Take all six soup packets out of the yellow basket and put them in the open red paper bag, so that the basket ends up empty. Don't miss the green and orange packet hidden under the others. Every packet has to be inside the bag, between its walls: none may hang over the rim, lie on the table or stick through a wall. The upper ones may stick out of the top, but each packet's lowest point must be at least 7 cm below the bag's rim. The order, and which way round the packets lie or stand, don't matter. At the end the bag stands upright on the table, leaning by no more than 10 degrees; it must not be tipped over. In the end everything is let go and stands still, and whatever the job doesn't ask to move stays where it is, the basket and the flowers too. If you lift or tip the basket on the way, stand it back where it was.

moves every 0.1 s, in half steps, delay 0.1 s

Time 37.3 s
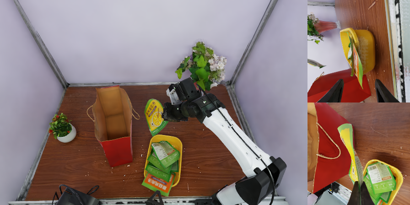C551 R508650354451578539587544520005 L504697286521545587480589459055

R459356526538568507496
R444370524524564512496
R434396524510558516496
R433446526501546514496
R434482524497534513496
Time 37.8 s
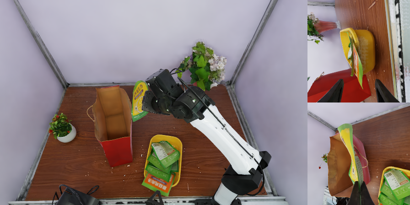C551 R490626353457570558587549506005 L504697286521545587480589459055

R442502520496524512496
R437510524498516512496
R430514526504510511496
R426520525505504509496
R422524527511500506496
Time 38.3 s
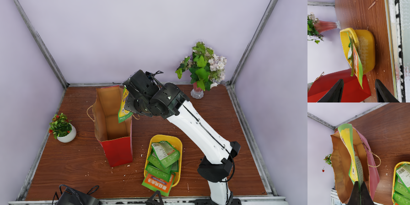C551 R479635353460576552588547499005 L504697286521545587480589459055

R418524529515498504496
R416522527520496504496
R417524526525494497496
R421528528532496492496
R431530532532498490496
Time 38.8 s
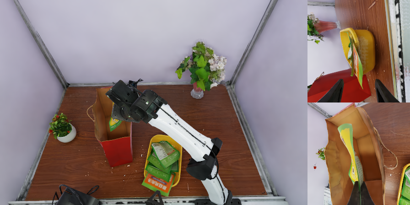C551 R466647352462579549591540508005 L504697286521545587480589459055

R437538534534502486496
R444542534535504482496
R453534536535506485496
R462544534527506486496
R472548534517508488496
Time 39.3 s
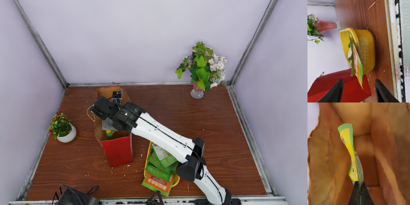C551 R457661351471580552596523517004 L504697286521545587480589459055

R481556533512508489496
R483570537506506489496
R484576541500504490496
R483578543497502495496
R479576545494500498496
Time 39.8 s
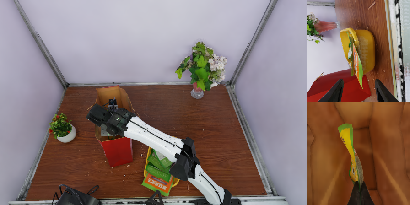C551 R455675352480586547597513519004 L504697286521545587480589459055

R481564546496500502496
R479550542499500504496
R477532535505500507496
R476528532505502507496
R479526532506502505496
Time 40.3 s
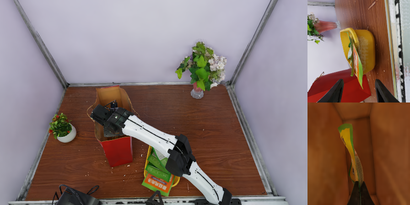C551 R455685355481590540597511520004 L504697286521545587480589459055

R481528536506504505496
R483522537508504506496
R483510537509504508496
R481508536511504509496
R481512533509504508496
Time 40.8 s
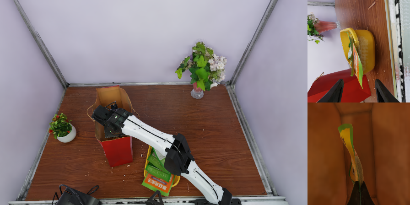C551 R455690356482591536597510522004 L504697286521545587480589459055

R482516535509504508496
R484516533508506506514
R485512531511506506514
R485510531511506506512
R485504531511506506500
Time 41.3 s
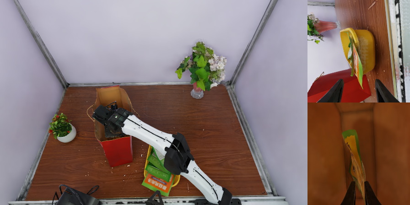C551 R454692357481592535597511522017 L504697286521545587480589459055

R486504530511506506500
R486504530511506506500
R487502528511508506500
R487502528512508504500
R487502528512508504500
R487502528512508504500
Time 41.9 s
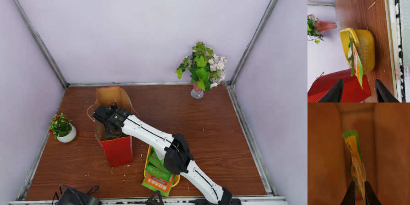C551 R454692357481592535597512522018 L504697286521545587480589459055

R487502528512508504500
R489500530511508506500
R491498527512506504500
R491496527512506504500
R493496525512506504500
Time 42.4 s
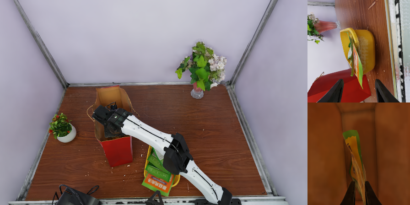C551 R453693357481592535597512522018 L504697286521545587480589459055

R493496525512508504500
R493496525512508504500
R494496523510506503500
R494498523510506503500
R496498525510506503500
R496498525510508503500
R494498523510508503500
R494496523510506503500
R494496523510506503500
R494498523510506503500
R494496523510508503500
R494496523510506503500
R496496525510506503500
R497498523510506503500
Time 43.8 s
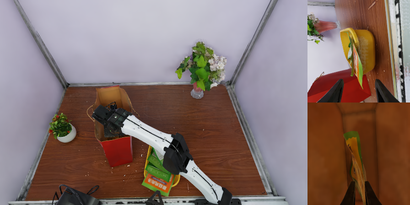C551 R453692357480591535597512522018 L504697286521545587480589459055

R497498523510508503500
R497498523510506503500
R491480527512508510500
R486460533516508515500
R481424539521510525500
R478390544525510536500
R476348542530512545500
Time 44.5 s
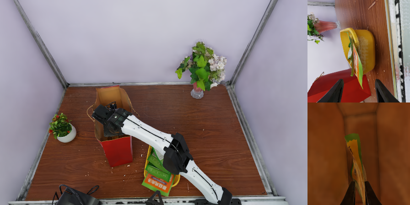C551 R452692359478590537596515522018 L504697286521545587480589459055

R481354536529510541500
R483334530530512545500
R498334522527514543500
R512328517526516541500
R544328512521516535500
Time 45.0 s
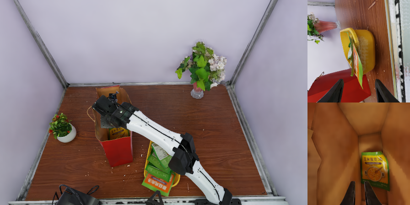C551 R450670361462580547592531522018 L504697286521545587480589459055

R541362513516514528500
R562370512512516523500
R573400508507514513500
R584418504504512508500
R591426499501510506500
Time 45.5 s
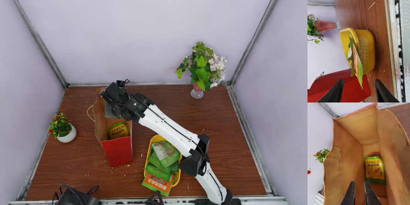C551 R460650362457574552590539519018 L504697286521545587480589459055

R565440499502508507500
R567452497501508506505
R572466497499506502505
R588472496496506499500
R597474501496506499500
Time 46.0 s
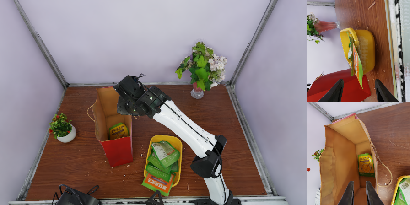C551 R474646360461578549592538514022 L504697286521545587480589459055

R598478500496506499500
R595488494494504498500
R562490496
R558498498498502499500
R562506499497502497500
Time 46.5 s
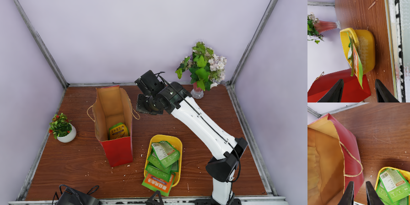C551 R491646360466583544593535508022 L504697286521545587480589459055

R579514497497502495500
R563500502
R560498499501502498506
R561502498501502498506
R575518496497502497500
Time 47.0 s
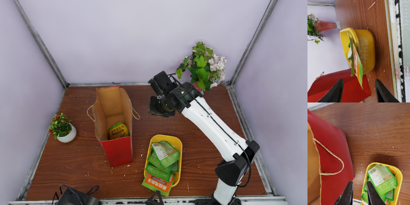C551 R504652359471588538595530504027 L504697286521545587480589459055

R560510499
R557508500501502498500
R558512498501500498500
R571524495498500496500
R556512501
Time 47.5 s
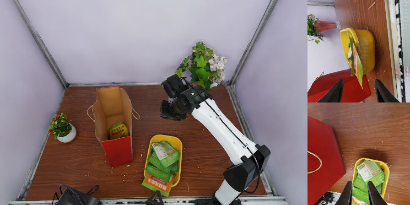C551 R518659357476592531597526500027 L504697286521545587480589459055

R553510502504502498500
R558516498503500497500
R571528495501502496500
R554514503
R552514503505500497500
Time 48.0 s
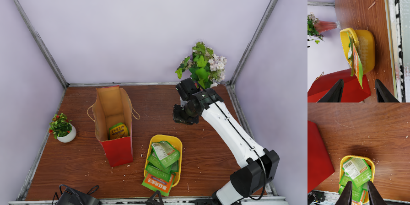C551 R531666355481595526598521495027 L504697286521545587480589459055

R554518503504498498500
R568530498503500497500
R554518503
R550518502507500498500
R552520503507498498500
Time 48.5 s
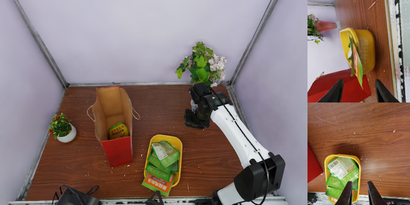C551 R542672354484596521598518493027 L504697286521545587480589459055

R567532497504500495500
R552520503505500497500
R550522502507498495500
R554524500507498495500
R565534496502500494500
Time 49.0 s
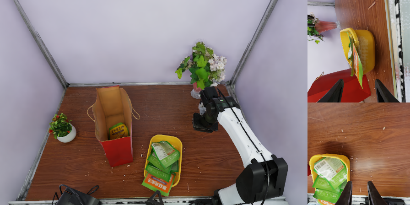C551 R553679351487598517598515491027 L504697286521545587480589459055

R554524500505500494500
R543518504507498495500
R539518503508498496500
R542518503507498495500
R539516503507500495500
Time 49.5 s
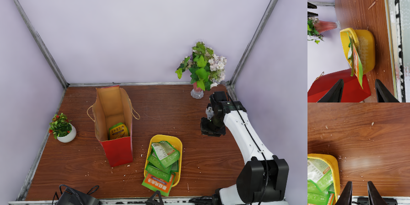C551 R563685349489599513599512489027 L504697286521545587480589459055

R526508506508498496500
R522508505508498496500
R522508505508500496500
R520508504508500496500
R520506504508502496500
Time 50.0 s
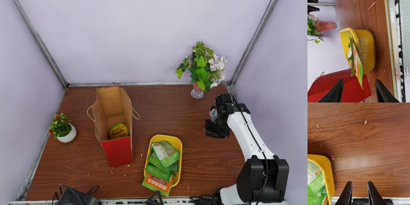C551 R567687349490599512599512489027 L504697286521545587480589459055

R520506504508502496500
R520504504508502496500
R517502504508500496500
R512498504508500496500
R508498506508500496500
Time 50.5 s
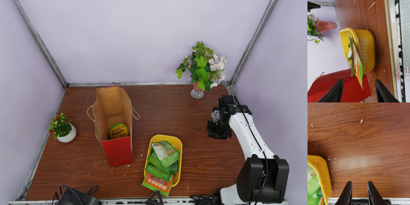C551 R570689348490599512599511489027 L504697286521545587480589459055

R506498505508500496500
R506498505508502496500
R506498505508502496500
R506498505508502496500
R506498505508502496500
R506498505508502496500
R506496505507502498500
R506496505
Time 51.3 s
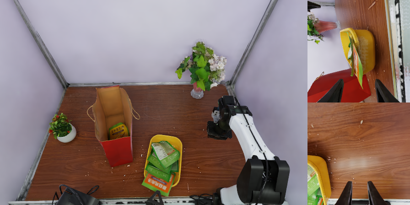C551 R570688349490599514599511490027 L504697286521545587480589459055

R505498504
R504500501
R504500501
R504500501
R504500501
R504500501
R504500501
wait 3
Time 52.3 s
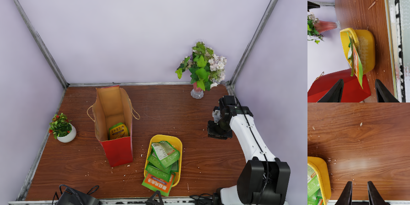C551 R570688349491598515599511489027 L504697286521545587480589459055

hold
L504502521
L507506542
L511508560
L517500568
L526478544499504494500
L531460522498506493500
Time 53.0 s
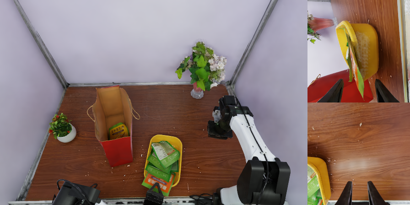C551 R570688349491598515599511489027 L503700297517546587477588458055

L528448510498506493500
L526442506498506493500
L526440516489504494500
L523442529481502498500
L523448539468502502500
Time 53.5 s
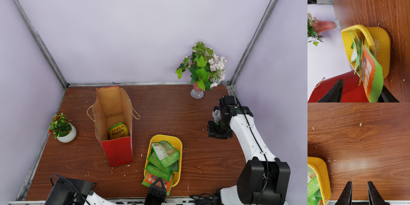C551 R570688349491598515599511489027 L507693300519548585476587456055

L523454542458502504500
L522464533457504506505
L520474524459506506505
L516482515461508507500
L514482514462508505500
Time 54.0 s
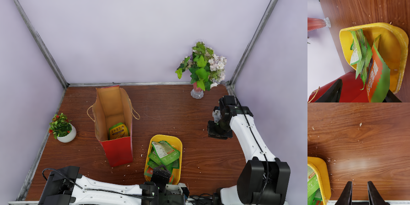C551 R570688349491598515599511489027 L509688309514567573474573437059

L516480518463508504500
L518482519466508504500
L519486518466508504500
L519492518465508505500
L523502526462506505508
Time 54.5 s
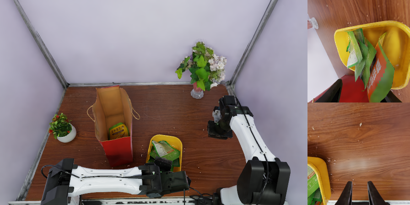C551 R570688349491598515599511489027 L510685315511580558472559424059

L522508533458506507508
L522524533458506507506
L518538525461508507500
L517542514464510507500
L519528502472510503500
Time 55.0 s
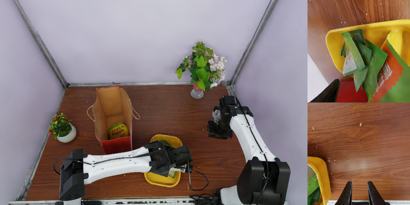C551 R570688349491598515599511489027 L511690323504592540470539413068

L521520499478508498500
L520516498481508495500
L518516499484506495500
L519518502485504496500
L520516504487504494500
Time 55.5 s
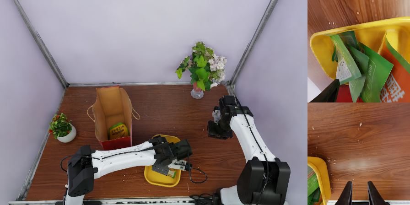C551 R570688349491598515599511489027 L512695323502595530468529410068

L520514504487504494500
L521512506488504493500
L521510506489504494500
L520506504492504494500
L522502502495504493500
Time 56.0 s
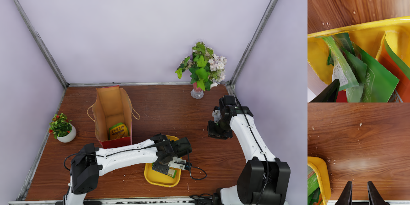C551 R570688349491598515599511489027 L512698324501597525467524409068

L520498501496502492500
L519498502496502492500
L519498502496502492500
L519498502496502492500
L519498502496502492500
L519498502496502492500
L519498502498502493500
L517498504499502494500
L512498502
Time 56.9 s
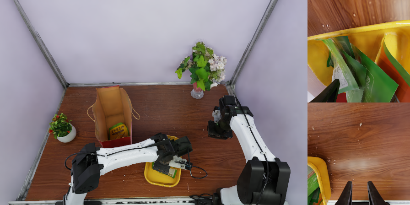C551 R570688349491598515599511489027 L513698324503597524467524409068

L509500502
L507500501
L507500501
L506500502
L506500502
L506500502
L506500502
L506500502
L504500501
L504498501
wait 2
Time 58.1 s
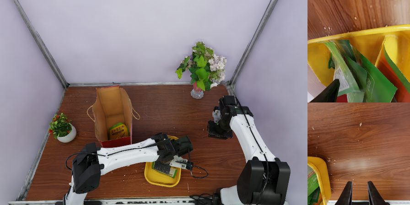C551 R570688349491598515599511489027 L514698324504597524467524409068

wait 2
L500510503
L502520504
L502514507510500498479
L498508506521500496479
L493500505528500497468
L492486507536500493478
L492486507536498493460
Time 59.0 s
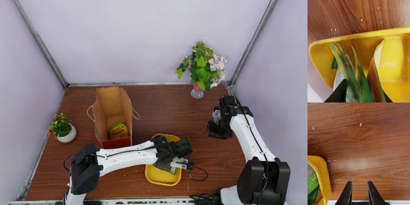C551 R570688349491598515599511489027 L516697326509593535468536413034

L487494503535498495466
L490488502525496497469
L492484504517496498471
L492474504511496499472
L492464504508496499472
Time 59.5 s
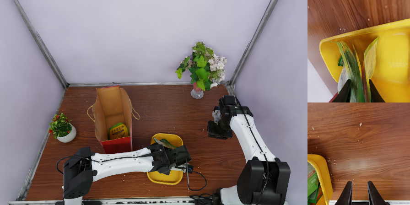C551 R570688349491598515599511489027 L516697326511589545468546417027

L492442501508496499473
L492422501508496499490
L493396499510496498490
L491382495510496498490
L491378482508496499490
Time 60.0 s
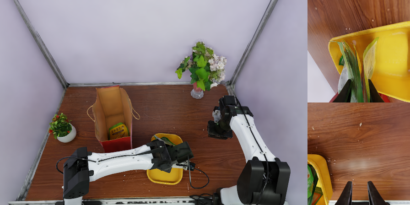C551 R570688349491598515599511489027 L517686327512588545468547417026

L493380471507496501490
L487418474507496503490
L481460482505496507490
L472494493504494511490
L476498498505494509490
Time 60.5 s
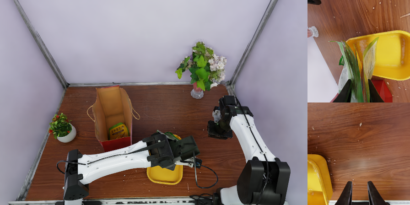C551 R570688349491598515599511489027 L518672323513588545468547418026

L485492503507496503490
L489486504509496502490
L490486502507496501490
L490486502507496501490
L492486504508496499490
L492486504508496499490
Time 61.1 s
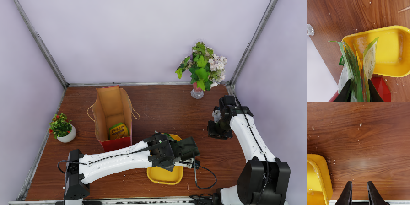C551 R570688349491598515599511489027 L517673323511589545468546417025

L492486504508496499490
L492486504508496499490
L492486504508496499490
L492486504508496499490
L493486502508496499490
L494488501506498499490
L496490499
L494490498
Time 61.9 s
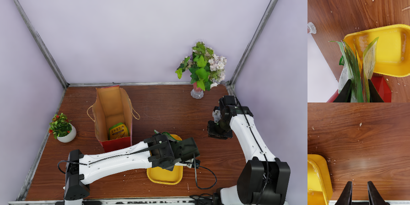C551 R570688349491598515599511489027 L517672323511587548469548418025

L494490498
L494490498
L496490499
L496490499
L496492499
L496492499
L497492497
L492472501501494493490
L488454506499488486490
L479422514497478475490
L475390521495472465490
L468372523494466457490
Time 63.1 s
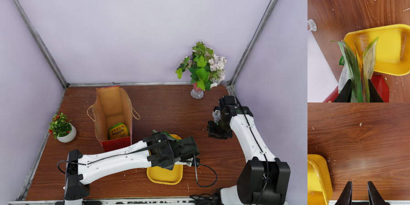C551 R570688349491598515599511489027 L516667325512587548477549416025

L463368524494464454490
L459380516491464454490
L462394513488466457490
L462404513488468457490
L462406513487468456490
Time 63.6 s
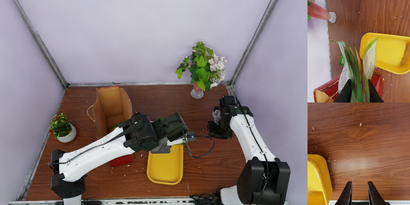C551 R570688349491598515599511489027 L510645330523583551510550414025

L460412511488468454490
L460410511489468453490
L460416511489468453490
L459418513491468451490
L457422514491468451490
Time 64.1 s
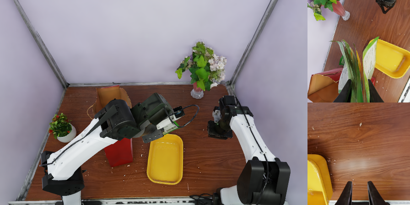C551 R570688349491598515599511489027 L502632335530579553540540418025

L455424515492468452490
L455424515493468451490
L456426513495468449490
L455430515496466451490
L456432516496466451490
